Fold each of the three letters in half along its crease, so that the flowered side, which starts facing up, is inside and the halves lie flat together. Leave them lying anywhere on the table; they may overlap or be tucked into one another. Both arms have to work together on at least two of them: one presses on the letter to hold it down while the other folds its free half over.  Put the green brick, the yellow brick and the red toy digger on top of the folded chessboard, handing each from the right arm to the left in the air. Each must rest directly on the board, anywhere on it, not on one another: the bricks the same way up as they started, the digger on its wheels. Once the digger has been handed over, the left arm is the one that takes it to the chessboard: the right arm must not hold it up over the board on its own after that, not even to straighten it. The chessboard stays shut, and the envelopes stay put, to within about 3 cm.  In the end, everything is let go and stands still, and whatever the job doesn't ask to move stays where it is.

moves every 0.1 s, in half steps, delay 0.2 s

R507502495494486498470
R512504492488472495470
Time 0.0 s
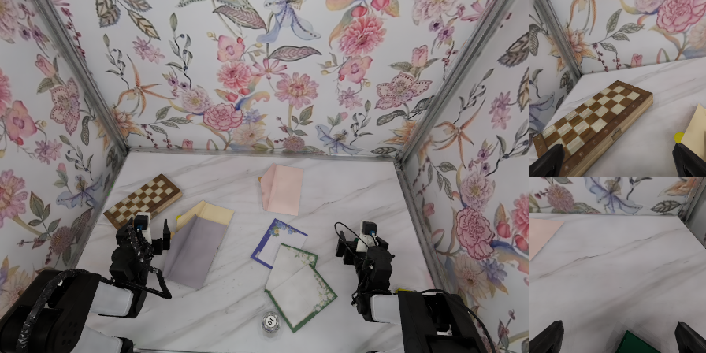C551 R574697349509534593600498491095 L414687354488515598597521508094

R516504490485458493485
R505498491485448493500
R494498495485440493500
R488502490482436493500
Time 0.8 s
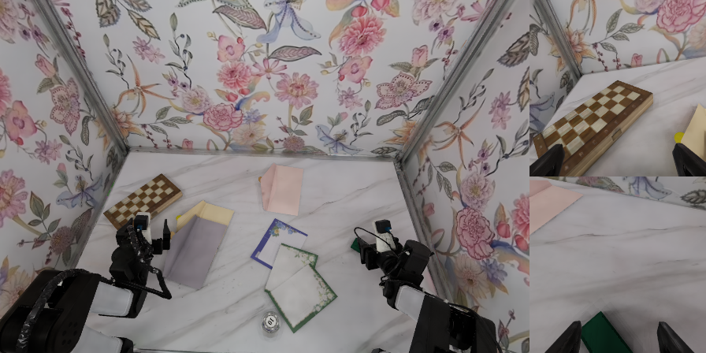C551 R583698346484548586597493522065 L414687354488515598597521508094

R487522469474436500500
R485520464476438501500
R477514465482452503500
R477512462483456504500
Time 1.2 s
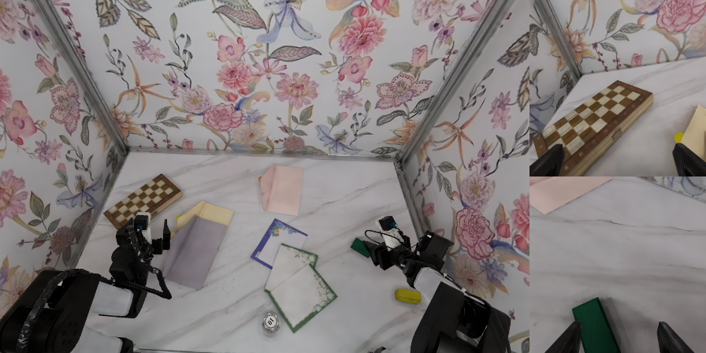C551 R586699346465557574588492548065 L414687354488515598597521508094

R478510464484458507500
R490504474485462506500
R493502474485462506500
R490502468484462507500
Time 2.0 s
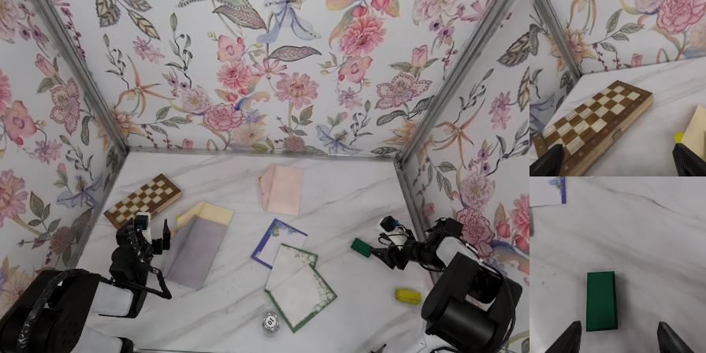C551 R589701343446567551566496575065 L414687354488515598597521508094

R487496484494496508500
R490496490494498508500
R492496491494500508500
R495496493496500507500
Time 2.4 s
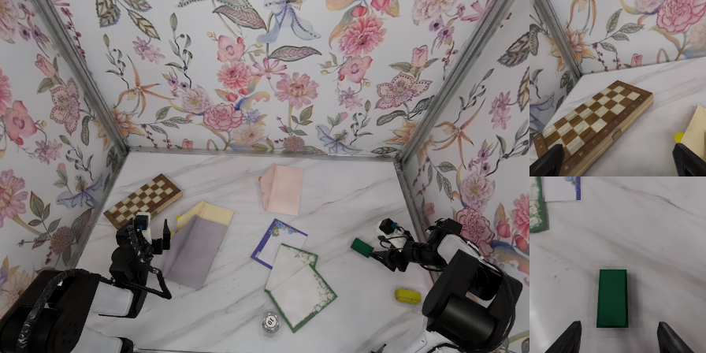C551 R587701340442568545560498580065 L414687354488515598597521508094

R495496496498500506500
R497498497
R496498502
R497496503
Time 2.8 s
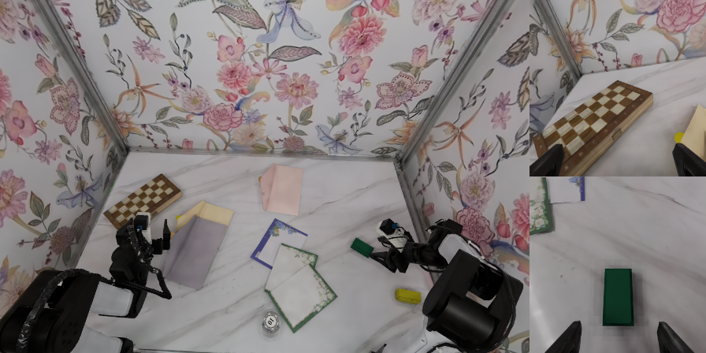C551 R587701339441568544560501580065 L414687354488515598597521508094

R497496503
R499496502
hold
hold
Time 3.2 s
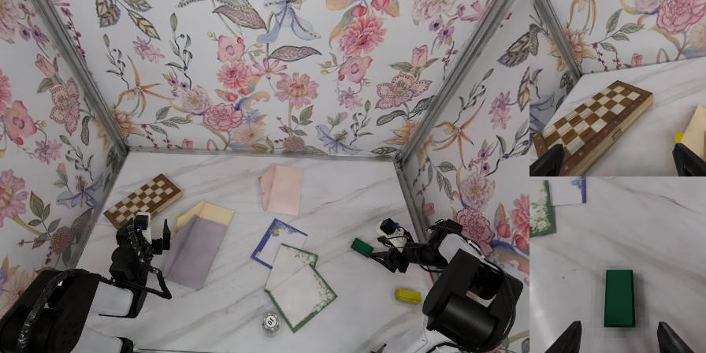C551 R587701339440567543560502580065 L414687354488515598597521508094

hold
R495516506500500500514
R490530510500500500514
R487540510500500500508
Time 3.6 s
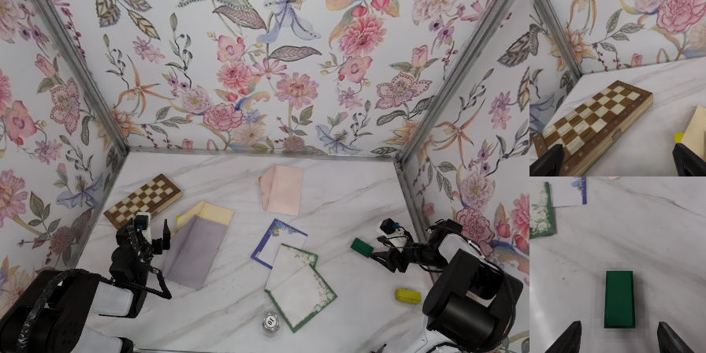C551 R587701339440567544560502580065 L414687354488515598597521508094

R484540507
R484536507
R486528507
R486528504
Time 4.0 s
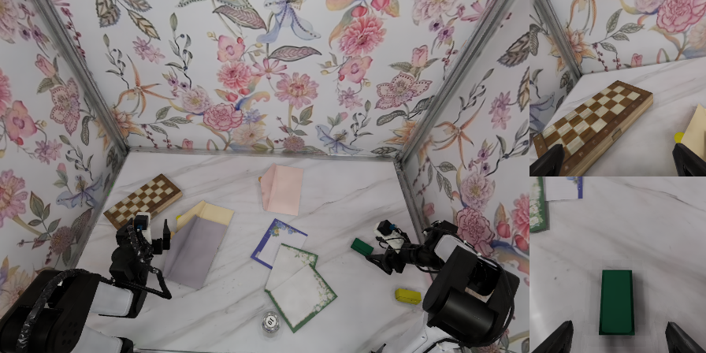C551 R586705341440567544560501580079 L414687354488515598597521508094

R485528503
R485528503
R485528503
R486524501
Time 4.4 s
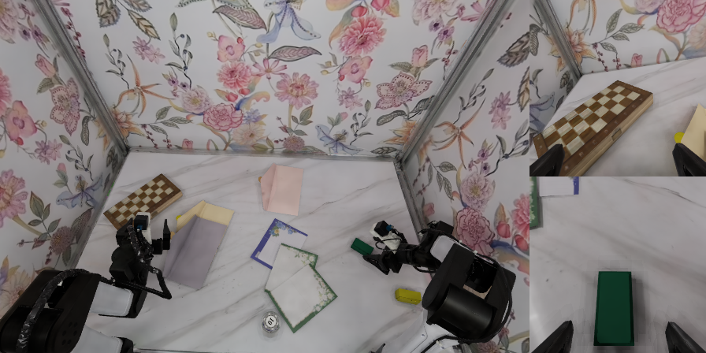C551 R585708342440567545560500580079 L414687354488515598597521508094

R488518498
R490514497
R490512497
R490512497
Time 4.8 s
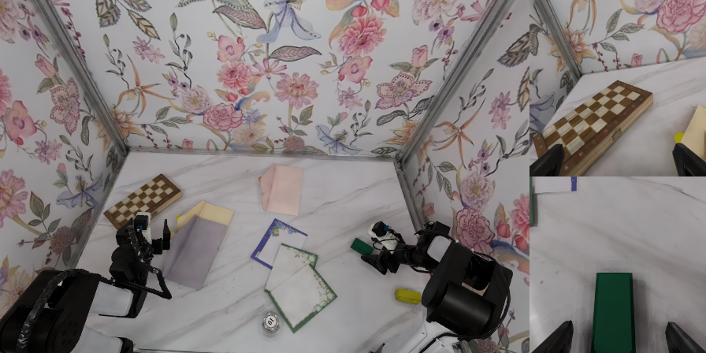C551 R585709342440567545560500580079 L414687354488515598597521508094

R489512494
R491510495
R494506498
hold
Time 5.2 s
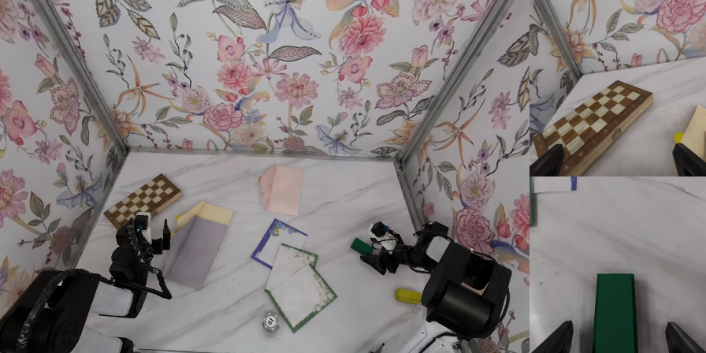C551 R584710342440567544560501580079 L414687354488515598597521508094

hold
hold
hold
R501502498498500499460 L518498497497512500470
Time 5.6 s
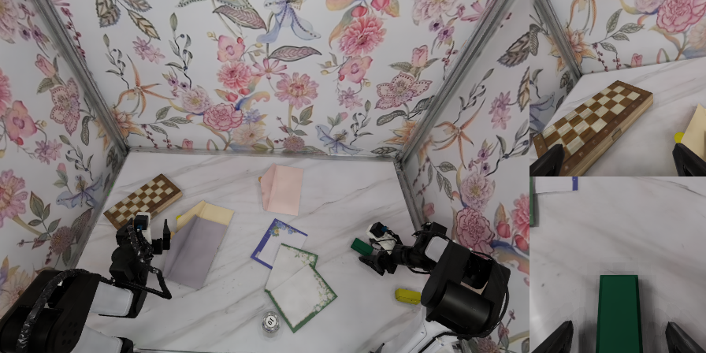C551 R583711342440567544560502580079 L414687354488515598597521508094

R501502498498500499460 L534498494494522501470
R501502498498500499463 L549496491493532499484
R501502498498500499483 L557494487490538500500
R501502498500500500491 L561502486487542500500
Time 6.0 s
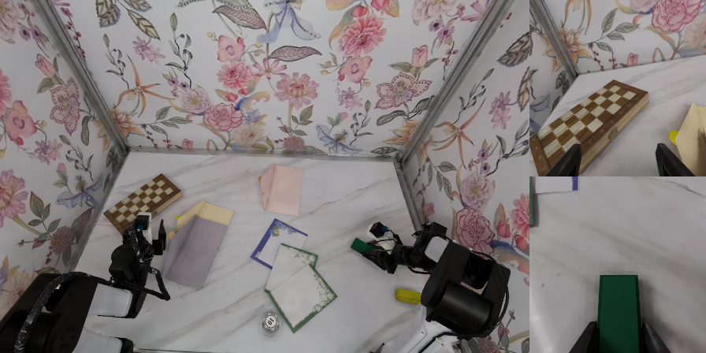C551 R583711342440567544560502580036 L416687354493516598598521504065

R501502498501500498491 L565506484486544501500
R502502501501500498491 L564508485485544503500
R501502498 L564506488485544503500
R501472498 L563498490487542500500
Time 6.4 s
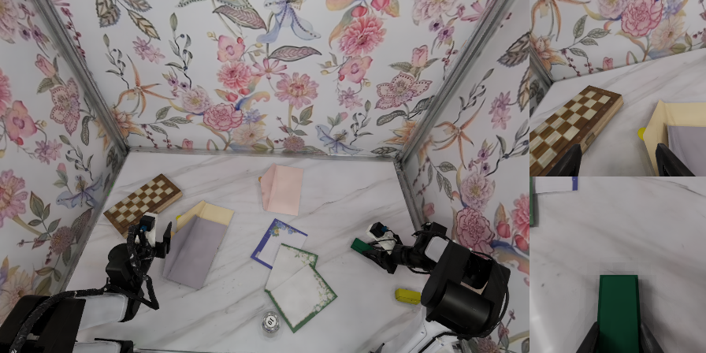C551 R583711342440567544560502580032 L424685352511520597597519485065

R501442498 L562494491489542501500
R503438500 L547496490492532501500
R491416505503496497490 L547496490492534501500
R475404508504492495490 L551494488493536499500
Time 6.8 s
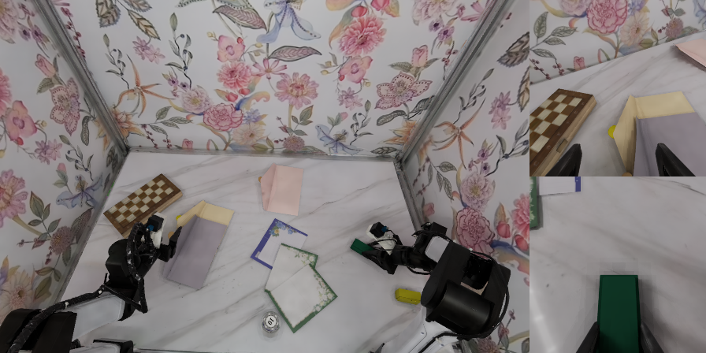C551 R583709341439567543560504580032 L432686351529526592593518466065

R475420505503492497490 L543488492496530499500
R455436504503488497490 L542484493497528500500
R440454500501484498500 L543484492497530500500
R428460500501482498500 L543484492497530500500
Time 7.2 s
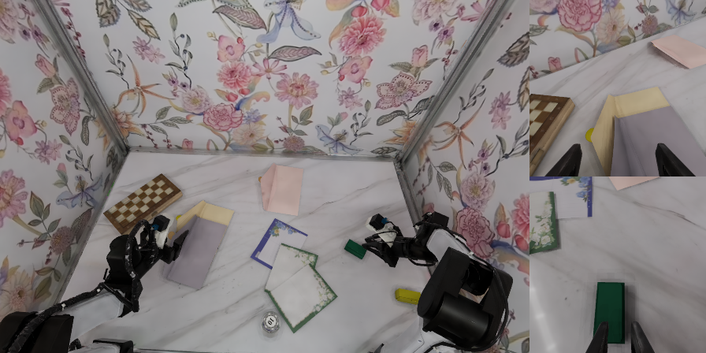C551 R579700342438567541557502582022 L438687349541531586587515453065

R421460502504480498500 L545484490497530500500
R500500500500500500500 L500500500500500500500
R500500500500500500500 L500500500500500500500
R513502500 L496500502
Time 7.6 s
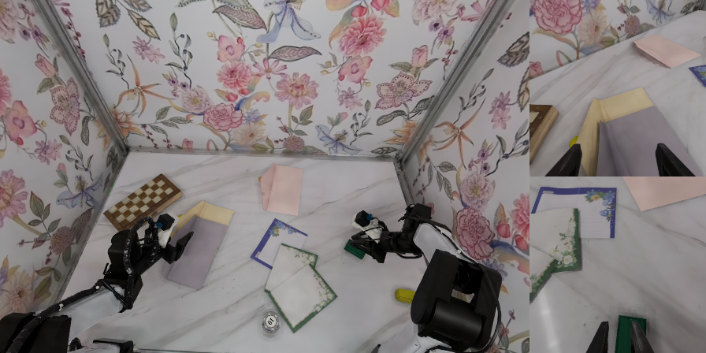C551 R569697343434567534548503588021 L442686348549533581582513445065

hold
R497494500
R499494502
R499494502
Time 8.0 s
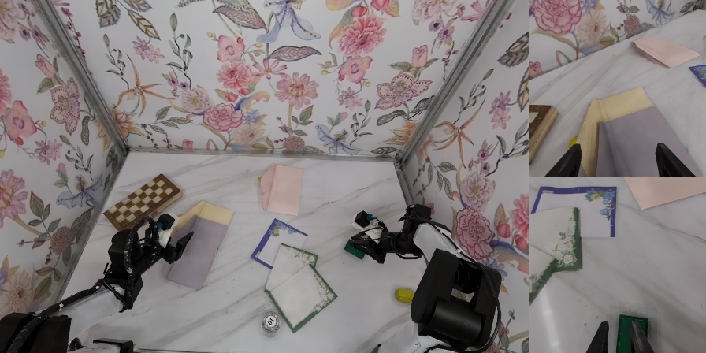C551 R569698342434567534548504587021 L442686348549533581582514445065

R519498495506504502540
R537502489509508505540
R546504486509512508524
R536498491511510506500
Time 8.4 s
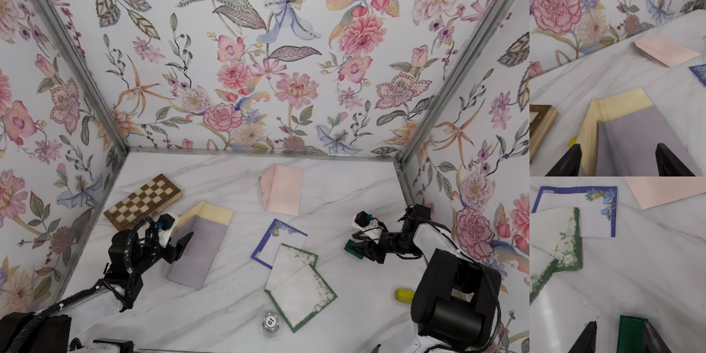C551 R569698342434567534549504587051 L442686348549533581582514444065

R527496496512506507500
R521494497512504507500
R521494497512504507500
R524496496512504507500
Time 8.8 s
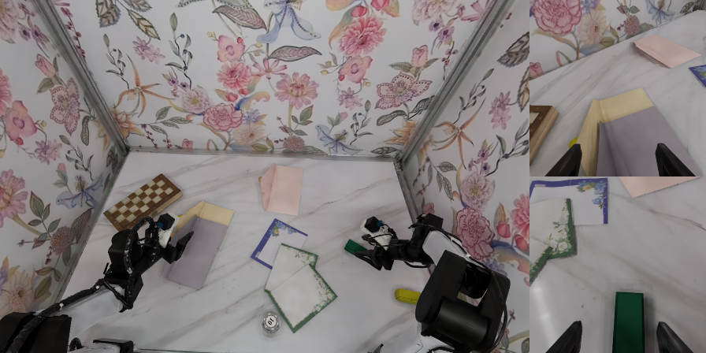C551 R575700340435565539554504584064 L442686349549533581582514445065

R518496497509504508500
R518498497509504508500
R517500496508504509500
R515500497506504508500
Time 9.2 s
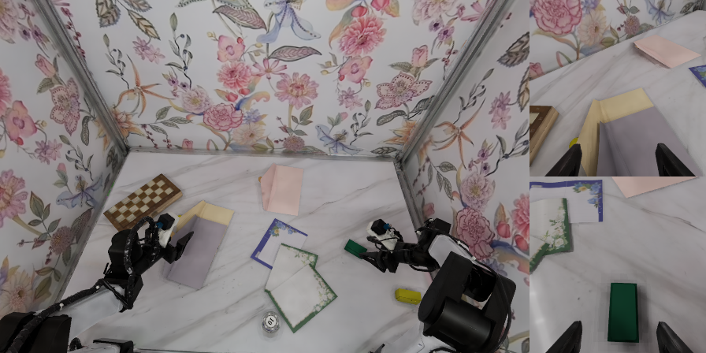C551 R578699339435563543556502583064 L442686349549533581582514445065

R510498498508502506500
R506496499506500505500
R503494500506500505500
R502494501505500504500
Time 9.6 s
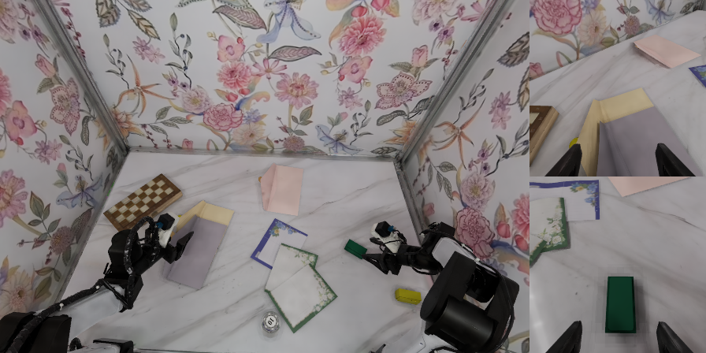C551 R580700338435561545557501582064 L442686349549533581582514445065

R502494501503502505500
R503494500503502505500
R503496500
hold
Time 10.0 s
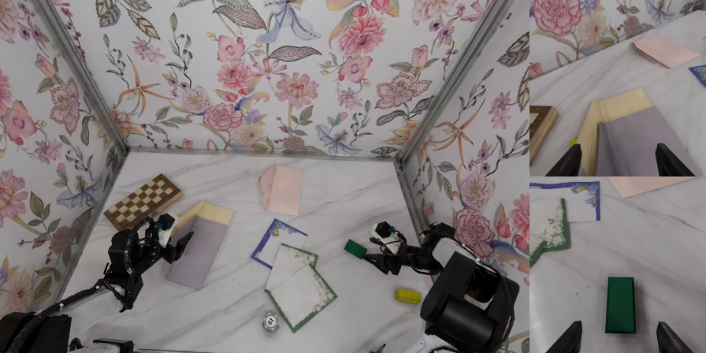C551 R580700338434560545557501582064 L442686349549533581582514444065

hold
hold
hold
hold
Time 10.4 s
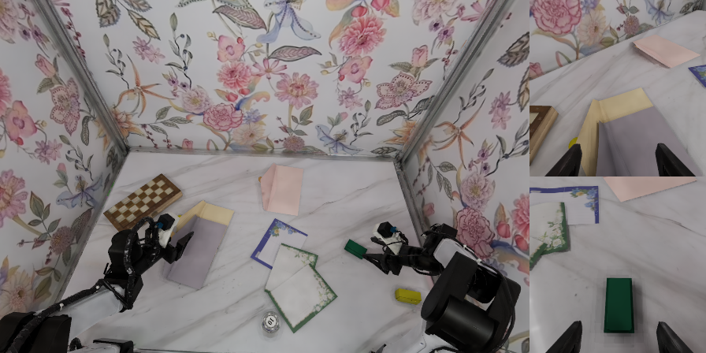C551 R581699338434559547558500582064 L442686348549533581582514444065

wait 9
R500502500
R501504498
R501506498497502500500
R503504500
R503502500
R504502501
R504502501
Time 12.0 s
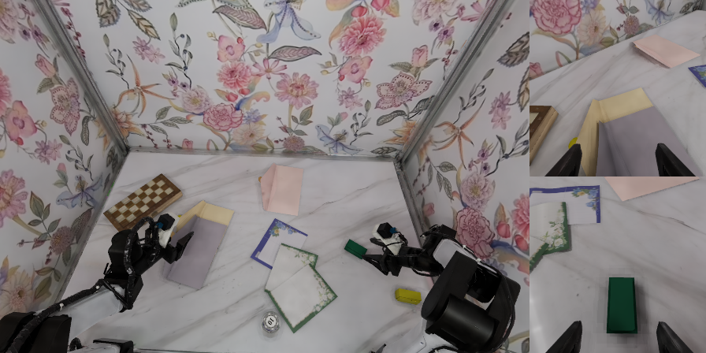C551 R581700338433558546558501582064 L442686348549533581582514444065

R504502501
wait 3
R498518506498500499515
R492532509498500499515
R491534511498500499507
R488532511
R489524514
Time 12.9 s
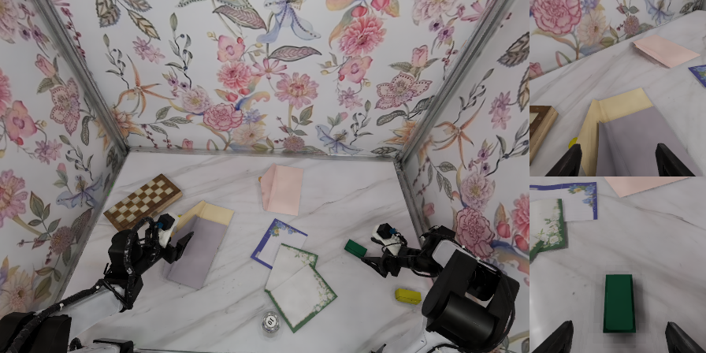C551 R581703338434558547559502581079 L442686348549533581582514444065

R489522514
R492516509
R492516509
R491514508
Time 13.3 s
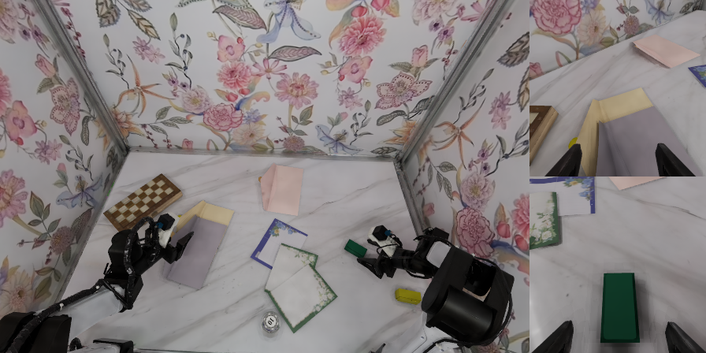C551 R580707339434558547559502581079 L442686348549533581582514444065

R488518508
R486520507
R489516507
R493510505
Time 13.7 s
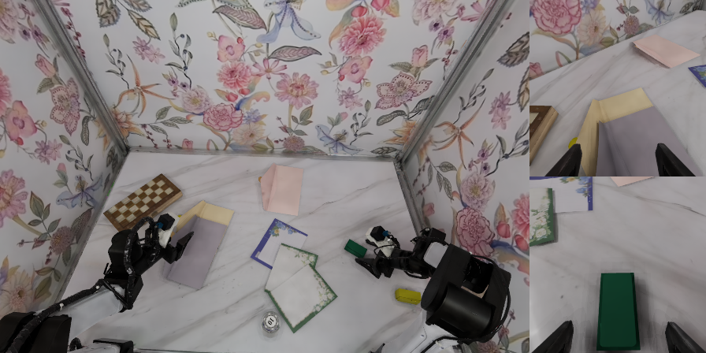C551 R579709340434558547559502580079 L442686348549533581582514444065

R496506505
R495504503
R495504503
R493502502
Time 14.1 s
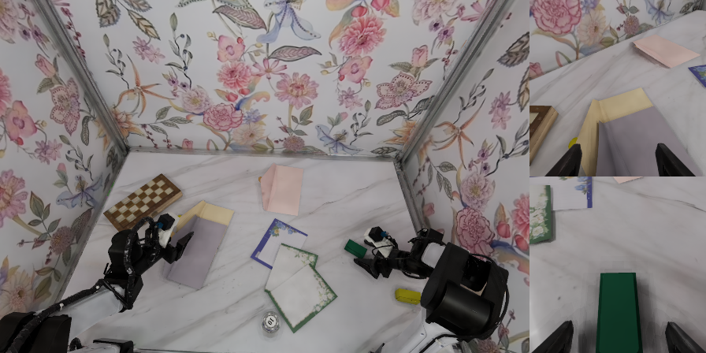C551 R579710340434558547559502580079 L442686348549533581582514444065

R494502501
hold
hold
hold
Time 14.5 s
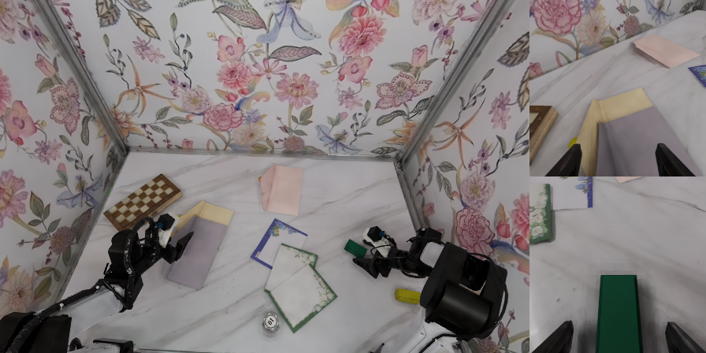C551 R578711341434559547559502581079 L442686348549533581582514444065

R500500500500500500460 L510498498497506500500
R498500499500500500460 L519498495497512500500
R500500500500500500464 L526496493494518501500
R500500500500500500483 L532490495494522501500
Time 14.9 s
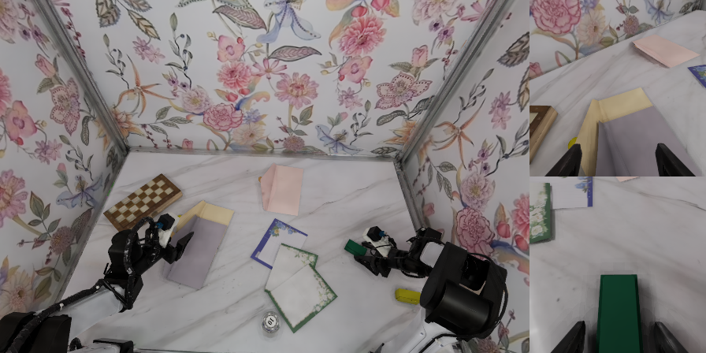C551 R578711341434559546559502581049 L442687348550533580582513444065

R500498500500500500491 L535484498497524500500
R500498500500500500491 L538484498497524500500
R502496501500500500491 L538488495496526502500
R502496501 L536488494494526501500
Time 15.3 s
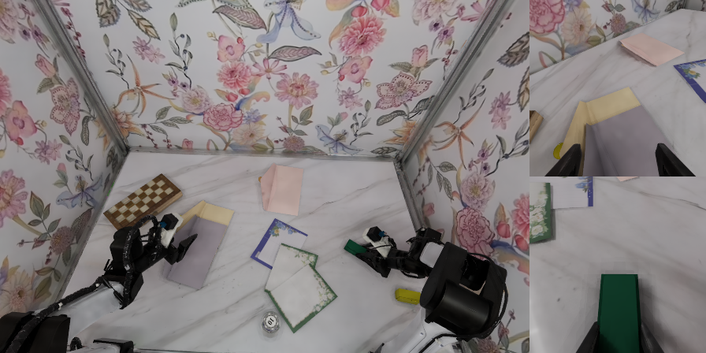C551 R578711340434559546559502581032 L446686347557535574576511436065

R500466503 L534488494496524502500
R500438503 L534488494497522500500
R490414502503496500490 L532490493496522502500
R482398506506494499490 L531488494497522500500
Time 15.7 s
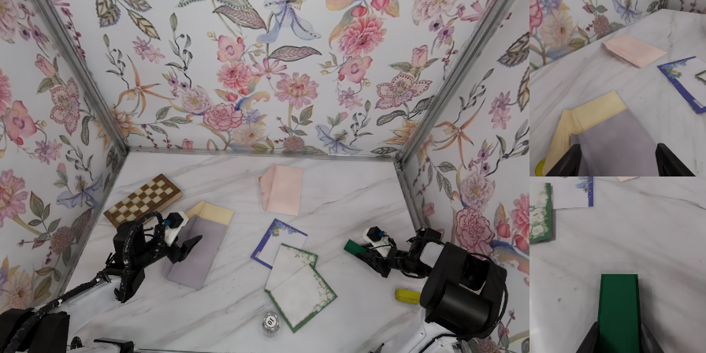C551 R578710340434559546559503581032 L450686346564537567569509428065

R455412504503486500490 L529486496497520500500
R432432501502482501490 L529488496497520500500
R418454499499478502490 L529488496497520500500
R415462500499478502490 L527488496497520500500
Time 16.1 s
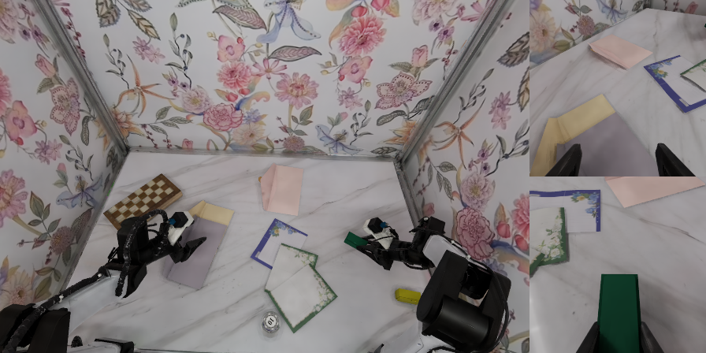C551 R574699342432559544555501584032 L454685345570539560562508422065

R419466503502478501490 L527488496497518500500
R422464506503480500490 L525488495497518500500
R424462510506480499490 L525488495497518500500
R425460513507480498490 L525488495497518500500
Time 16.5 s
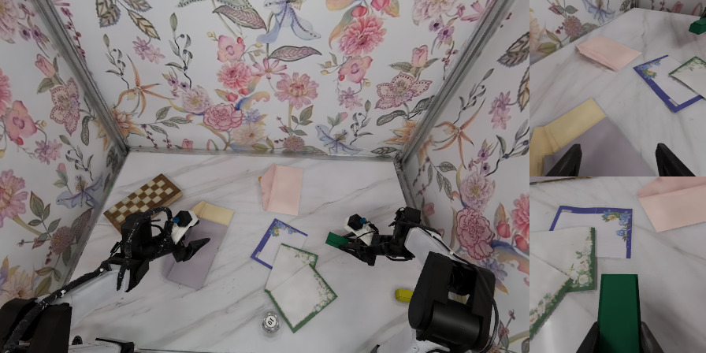C551 R559696341426559531542504591032 L457685344574540554556506418065

R425458516508480499490 L525488495497518500500
R425460516508480499490 L525488495497518500500
R425462513507480501490 L525488495497516500500
R425466513506480499490 L525486495498516499500
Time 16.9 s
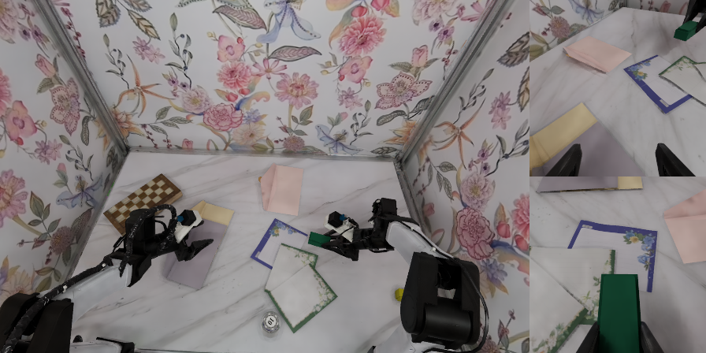C551 R546694341423560522531505595032 L460685344577541548551505414065

R422470513504480501490 L524486493497518497500
R422476513502480501490 L524486493496518499500
R423480512500480500490 L524486493496518499500
R423482512500480500490 L525488492497518500500
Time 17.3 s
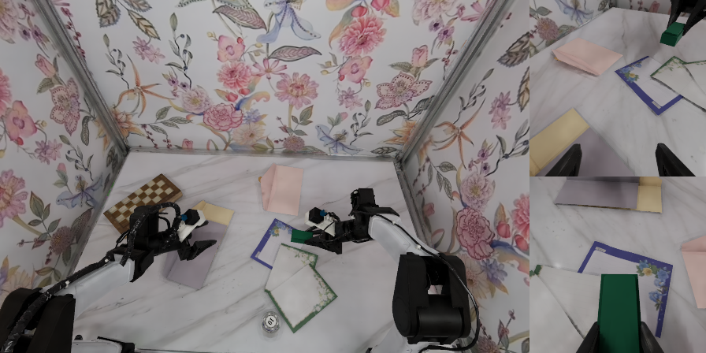C551 R531690342420559512516502599032 L463684343581542542545503411065

R421480510500480500490 L525490492497518500500
R421480510500478500490 L525490492496518499500
R421480510500478500490 L524488493496518499500
R423480509500478500490 L524486493497518497500
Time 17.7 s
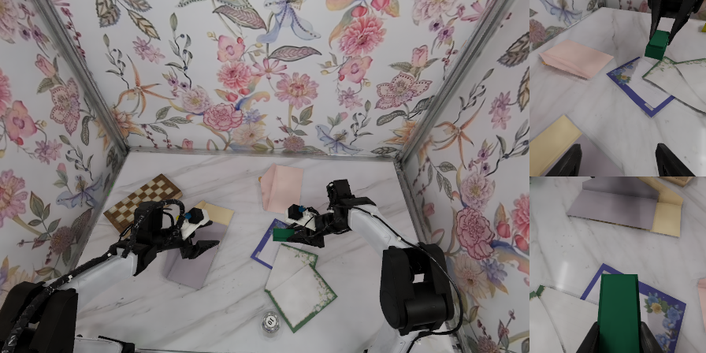C551 R517688343419559501503501600032 L466684342583543535538502408065

R428482505497480500490 L522486492497518497500
R437484505497482500490 L520488491497516497500
R449486502497486500490 L518488491498514499500
R470490501500492500490 L515488491498510499500
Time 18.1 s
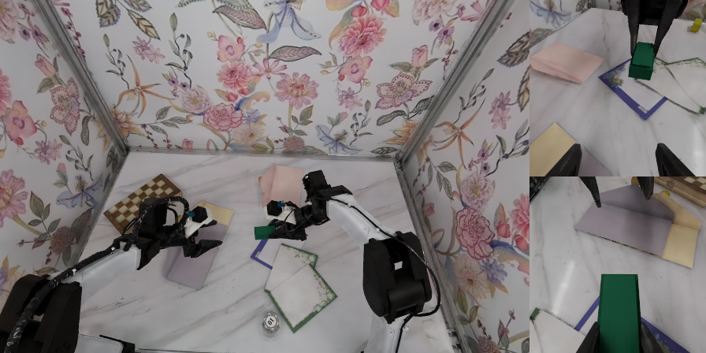C551 R504686344420559491490501599032 L469683342585543529532500405065

R476490501500492500490 L514488493498510499500
R478488505502494501490 L514488496498510499500
R475488508502492501490 L513488497498510499500
R476490504502492501490 L511488499498508499500
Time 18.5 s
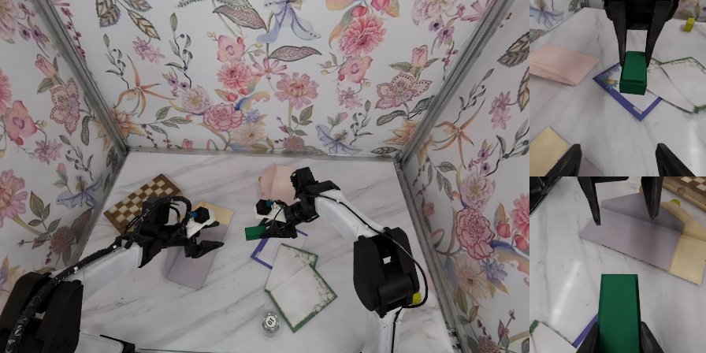C551 R498685344421560486484503599032 L470683341586544526529500404065

R479492503502492501490 L511488496498508499500
R482492503502494501490 L511488496498508499500
R481492505502494501490 L511488496498508499500
R482490506503494503490 L510488498498508499500
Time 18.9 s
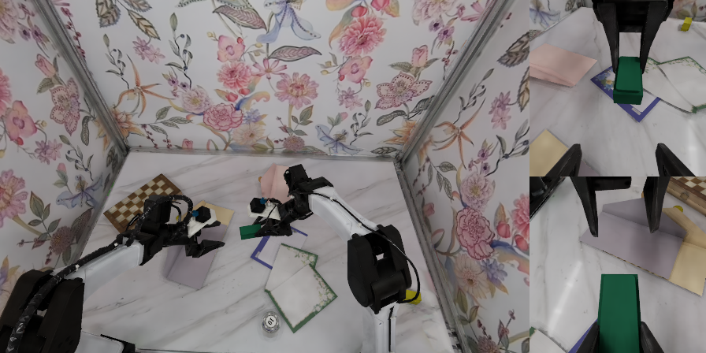C551 R494684344422560483481504598032 L471683341587544524527499404065

R488492505503494503490 L510490498500506497500
R493494505 L508488499500506497500
R496494505 L507488498500506497500
R496492505 L506490499
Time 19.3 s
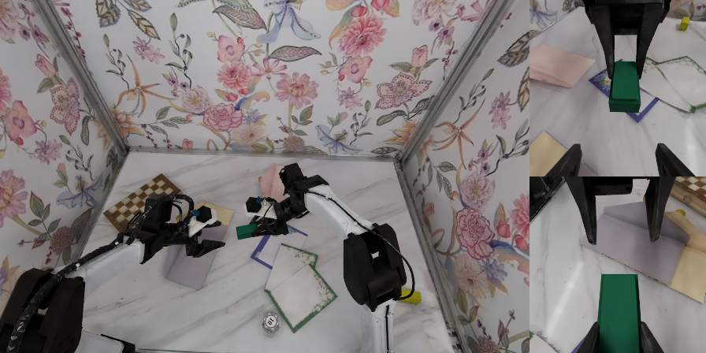C551 R492684344422560481480504598032 L471683341587544523526499403065

R496492505 L504494498
R496492505505498504490
R497494503
R499496502
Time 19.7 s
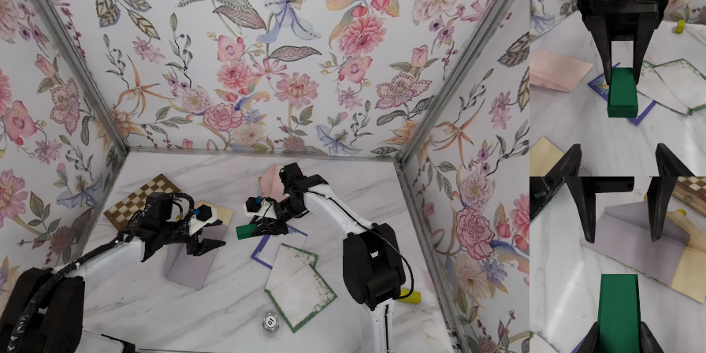C551 R492684345422560481479504598032 L472682341588543521524499403065

R499496502
R497496503
R497496503
R499496502
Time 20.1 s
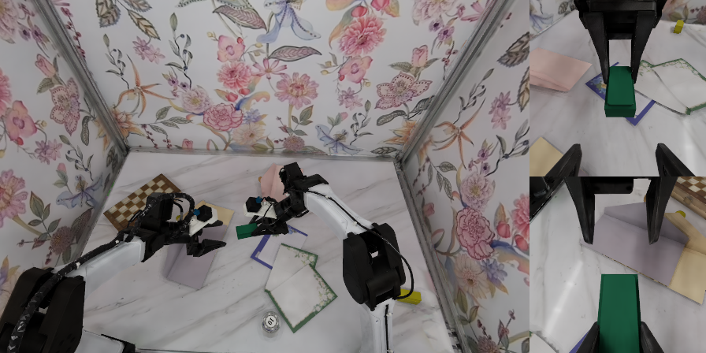C551 R492684345422560481478503598032 L472682340588543520523498403065

R499496502
hold
hold
hold
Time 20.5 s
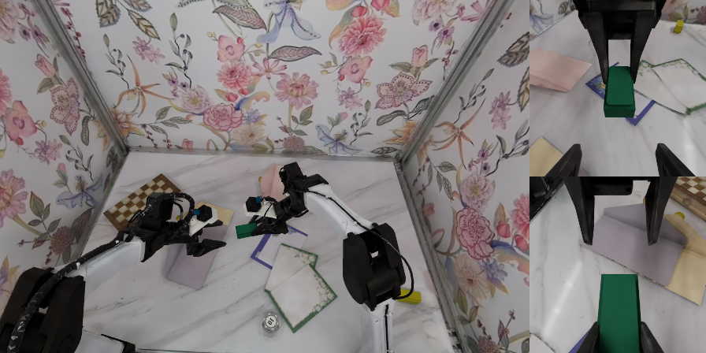C551 R492683345422559481478502598032 L472682341588543520523498403065

hold
hold
L517502504
L538504508
L549506509
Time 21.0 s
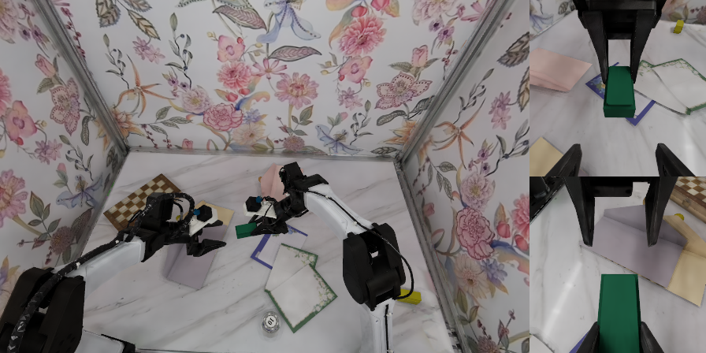C551 R492683345421559481478502598032 L472682340588543520523498403065

L544504516
L533502522502492501500
L518498522503490500500
L515498523503490500500
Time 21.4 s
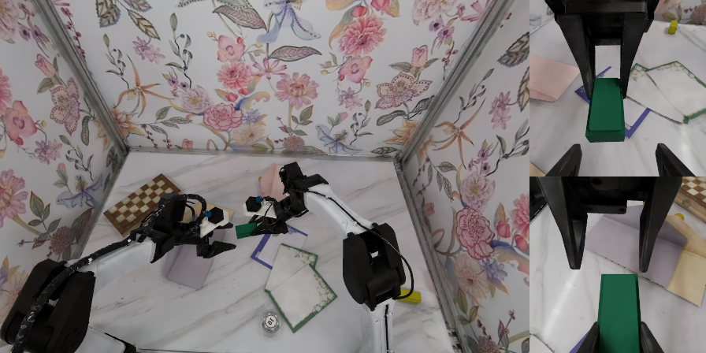C551 R492683345421559481478502598032 L480683339589543516519497402065

L513500519503490500500
L516502516502492501500
L517502514502494501500
L516500516502494501500
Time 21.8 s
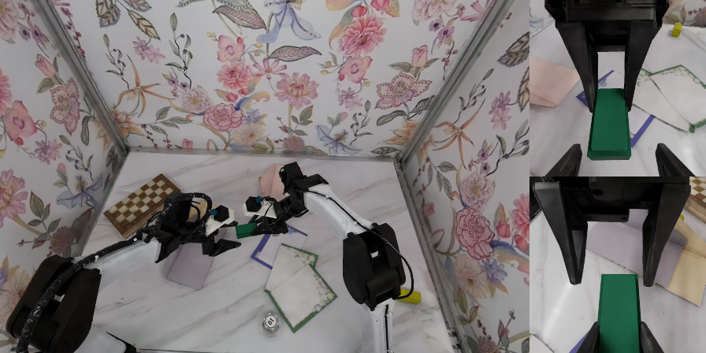C551 R492683345421559481478502598032 L483683341589543518520498402065

L516500516502492501500
L510500516502492501500
L504498514503492500500
L499498514503492500500
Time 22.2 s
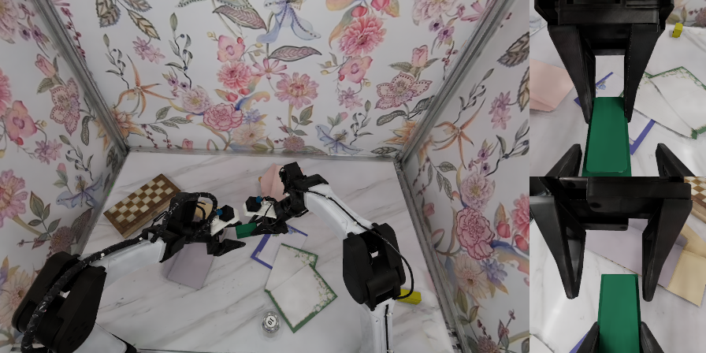C551 R492683345421559481478502598032 L486684341588543517520497402065

L498498512503494500500
L498500512502494501500
L497500510502494501500
L498500509
